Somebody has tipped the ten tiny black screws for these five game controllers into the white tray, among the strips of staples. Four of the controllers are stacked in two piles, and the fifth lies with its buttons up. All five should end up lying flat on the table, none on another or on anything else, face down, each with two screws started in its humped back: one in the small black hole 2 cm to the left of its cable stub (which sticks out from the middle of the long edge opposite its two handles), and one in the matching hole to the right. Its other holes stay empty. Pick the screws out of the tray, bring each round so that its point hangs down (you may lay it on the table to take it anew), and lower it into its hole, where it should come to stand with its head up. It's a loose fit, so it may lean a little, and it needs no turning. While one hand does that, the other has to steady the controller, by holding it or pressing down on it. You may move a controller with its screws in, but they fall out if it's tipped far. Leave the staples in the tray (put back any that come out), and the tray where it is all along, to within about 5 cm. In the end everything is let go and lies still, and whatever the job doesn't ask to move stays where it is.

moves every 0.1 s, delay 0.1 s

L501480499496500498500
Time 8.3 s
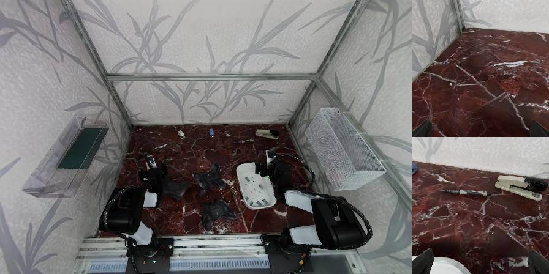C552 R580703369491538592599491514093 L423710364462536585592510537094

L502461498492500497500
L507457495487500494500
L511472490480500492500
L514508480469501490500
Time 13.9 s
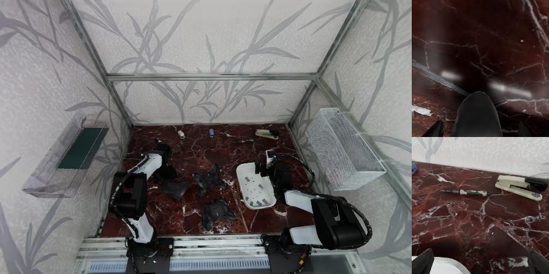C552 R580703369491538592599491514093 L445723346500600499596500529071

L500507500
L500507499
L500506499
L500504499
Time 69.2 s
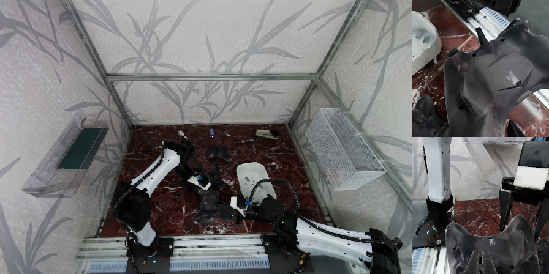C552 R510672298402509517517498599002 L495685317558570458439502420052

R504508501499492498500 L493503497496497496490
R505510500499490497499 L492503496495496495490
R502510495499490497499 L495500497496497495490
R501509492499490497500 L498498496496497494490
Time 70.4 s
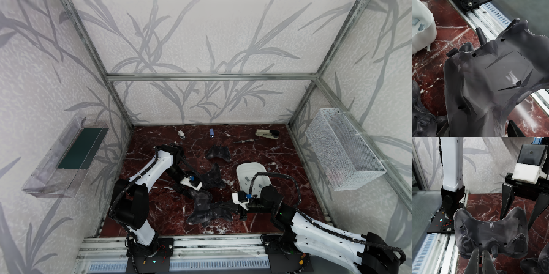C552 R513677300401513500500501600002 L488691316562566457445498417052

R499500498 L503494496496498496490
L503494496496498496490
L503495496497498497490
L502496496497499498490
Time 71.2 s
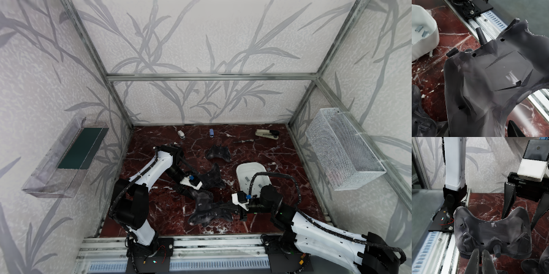C552 R513677299401514498498500600002 L489690316565562457446498416052

hold
hold
hold
hold
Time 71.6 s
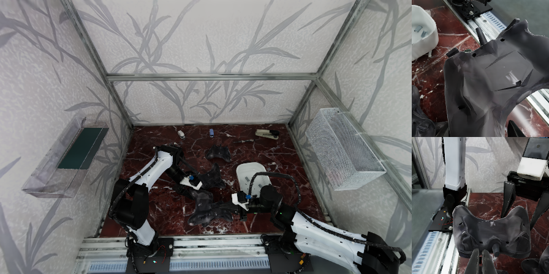C552 R513677299401514498498500600002 L489690315565562456446497416052

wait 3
R493493504502502504499
R486486508504504507499
R481485507505504507499
R480484506504504508499
R483488503503502506499
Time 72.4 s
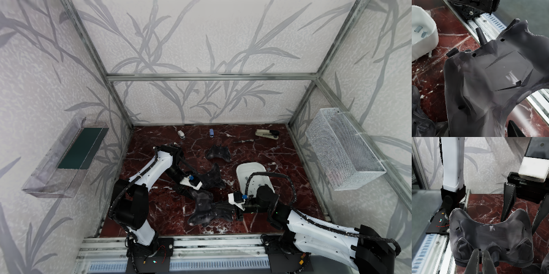C552 R509677300401513499499499600002 L489690315565562456446497416052

R487494501501501504499
R490497500500500502499
R492497499
R493496499500500502499
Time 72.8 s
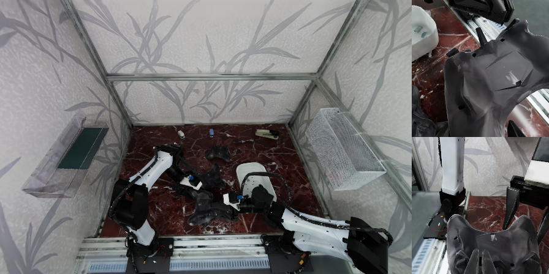C552 R505677299401512498498499600002 L489690315565562456446497416052

R495498500500500501499
R497500501
R498502501499501500499
R498502500
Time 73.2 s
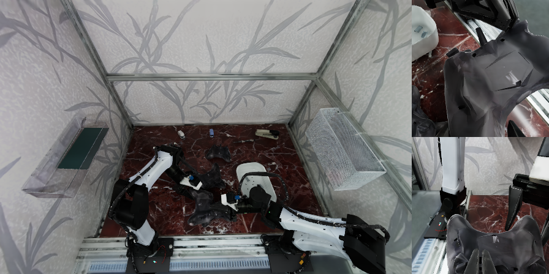C552 R503679299401513497497500600002 L489690315565562456446497416052

hold
hold
hold
hold
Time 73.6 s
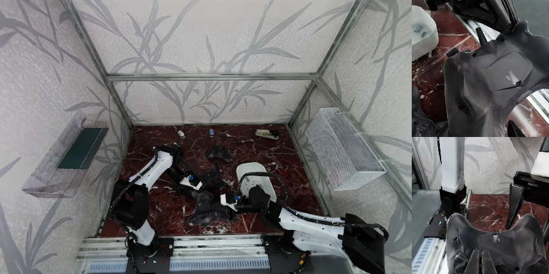C552 R503679299401514497497500600002 L489690315565562456446497416052

hold
hold
hold
hold
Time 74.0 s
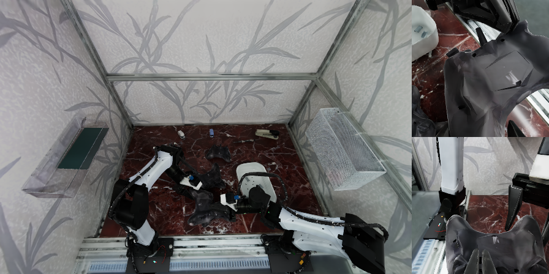C552 R503678299401513498498500600002 L489690315565562456446497416052

R501502500
R501503500
R501503500
R501503500
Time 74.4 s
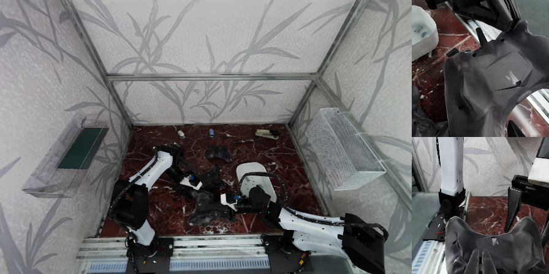C552 R503678299401512498498500600002 L489690315565562456446497416052

R502502499
R502502499
R502504500
R502505500
R501505499499500499500
R500505500
R500505500499500499499
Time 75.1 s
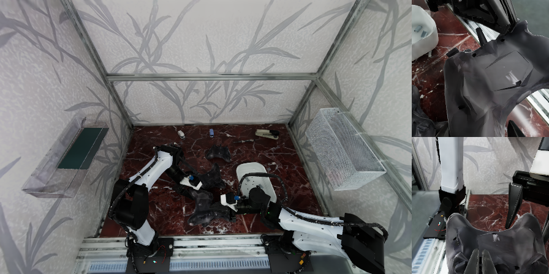C552 R503680299401513498498501600002 L489690315565562456446497416052

R500506501
R500504500
R500502500
hold
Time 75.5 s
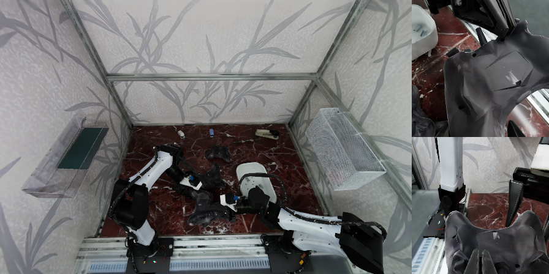C552 R503681299401514498498501600002 L488690315565563456446497416052

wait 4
R500502500499500498499
R500504500
R500503500
R500503500
R500503500
R500503501
R500503500
R500503500
R500503500
hold
hold
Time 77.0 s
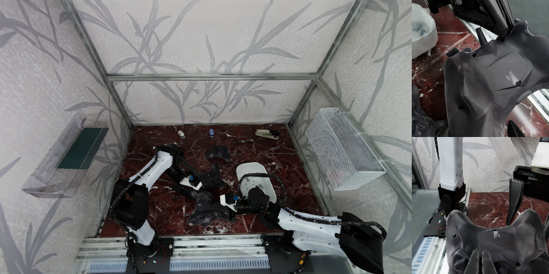C552 R503681299401515498498502600002 L488690315564563456446497416052

hold
hold
R499498500
R499496501501500501500
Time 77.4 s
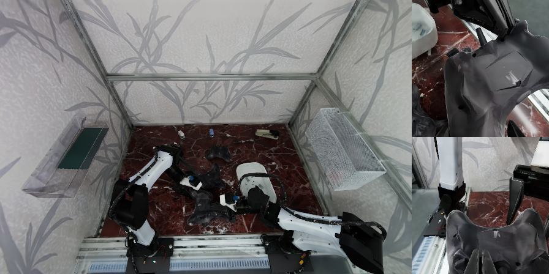C552 R503681299401515498498502600002 L488690316564563457445498416052

R499497501 L501499499
R499498501 L502499499
R499498501 L501499499
R499498501
R499498501 L501499499
R499498501
R499498501
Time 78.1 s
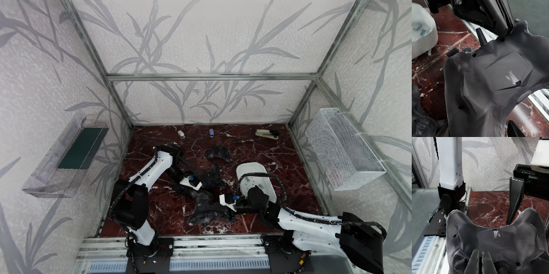C552 R503681299401516498498503600002 L488690316564563457445498416052

R499498501
hold
hold
hold
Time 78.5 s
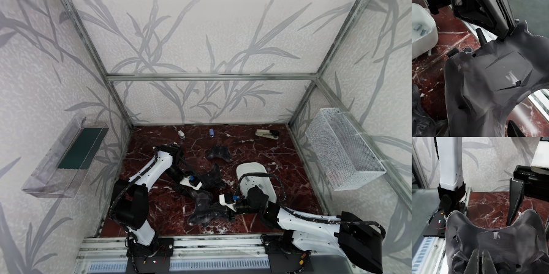C552 R503681299401515498498502600002 L488690316564563457445498416052

hold
hold
R501499500
R502499500
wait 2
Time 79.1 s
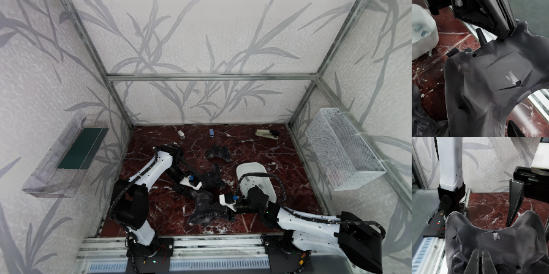C552 R503681299401514498498502600002 L488690316565563457446498416052

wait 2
R502498500
R502496500
R502499500
R502502500
R501504500 L498502500
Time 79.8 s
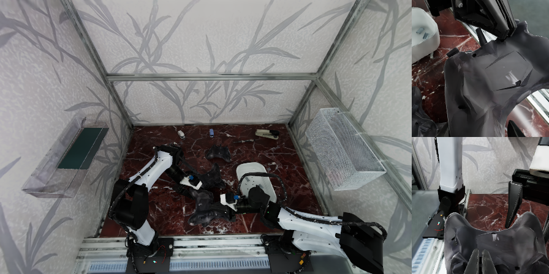C552 R503680300401514498498501600002 L489689316566561457446498416052

R501504500 L498502500
R501503499 L498502500
R501503499 L498502500
R501503499 L498502500
R501503499 L498502500
R501503499 L498502500
R501503499 L498502500
R501502499 L499502500
R500502500
hold
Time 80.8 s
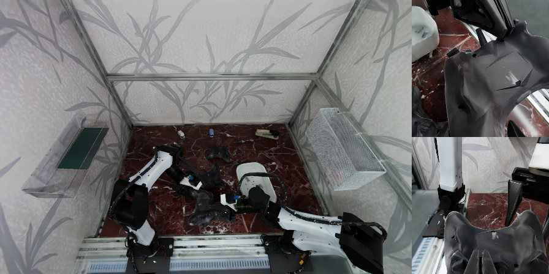C552 R503681300401514498498501600002 L489690315565562456446498416052

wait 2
R500501500496501499499
R500501500493501499499
R500500500494501499499
R500500500495501500500
R500499500497501500514
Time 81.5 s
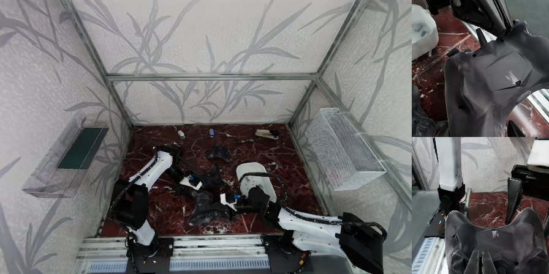C552 R503681300401515498499504600002 L488690315565563456446497416052

R500499500498501500508
R500499500498501500505
hold
hold
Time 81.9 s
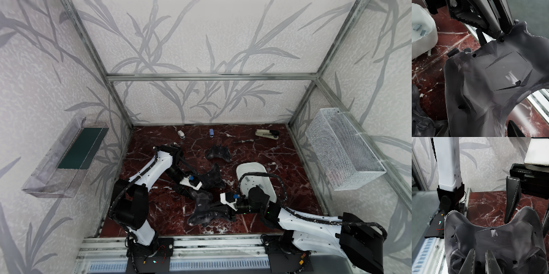C552 R503681300401515499500506600009 L488690315564563456446497416052

hold
hold
R500498500
R500497500
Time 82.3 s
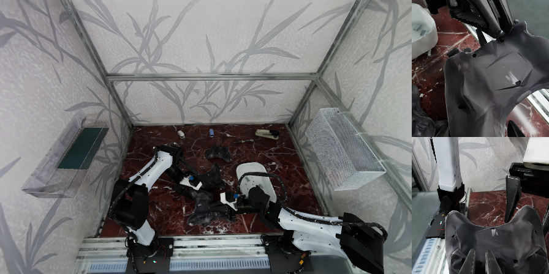C552 R504681300401515499500507600009 L488690315564563456446497416052

R500491500502500503500
R500485500503500504500
R500485501503500504500
R499487501503500504500
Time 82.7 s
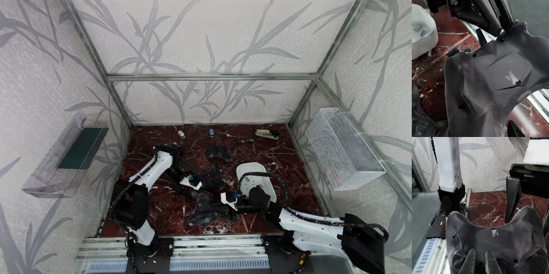C552 R504680300401515499500507600009 L488690315565563456446497416052

R498491501502500503500
R498492501502500503500
R498492502502500503500
R498492502502500503500
R498492501502500502500
R498492501502500502500
R498492501502500502500
R498493502502500502500
R498493502502500502500
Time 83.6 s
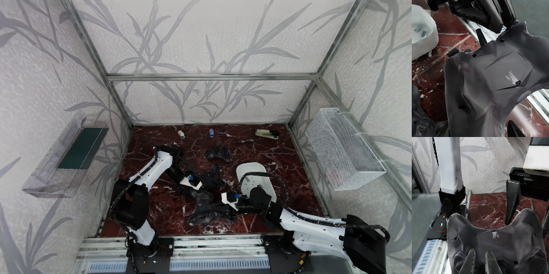C552 R504679299401514499500507600009 L488690315565562456446497416051

R498494501
R499496500
hold
hold
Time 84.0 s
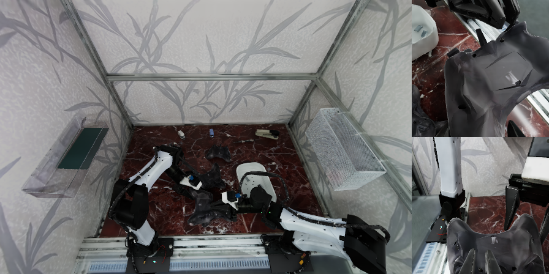C552 R504678300401512499500505600009 L488690315565562456446497416051

hold
R504498500501501501500
R508496501502501502500
R521494500
R533496499
R539510506499500491500
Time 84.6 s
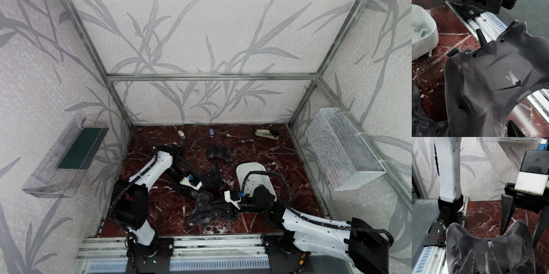C552 R507673301400507502502502600009 L489690315565562456446498416051

R537528512496498481500
R525536509493496479500
R524537508492494476500
R526537507492493475500
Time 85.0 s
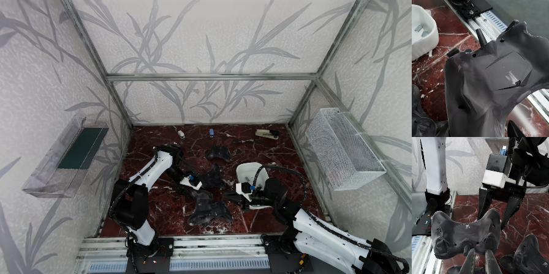C552 R517673309402515508508497600009 L489690316565562457446498416051

R523532505493494479500
R527533504492494478505
R530536502491494477505
R526530501491494481500
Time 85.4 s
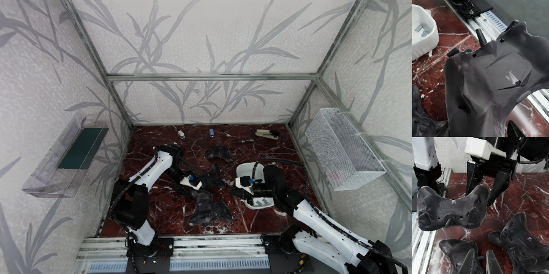C552 R524677317406534508507496600012 L489690316565562457446498416051

R528529501492494480500
R530530500491494479500
R526525498492495482500
R529527501492496480500
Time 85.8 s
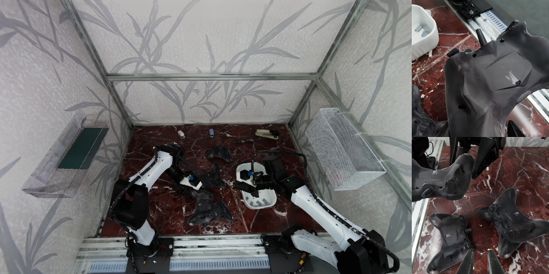C552 R531682325414551508506495600013 L489690316565562457446498416051

R532529501491496478500
R527525500491497481500
R531526502491498480506
R533526501491498479506
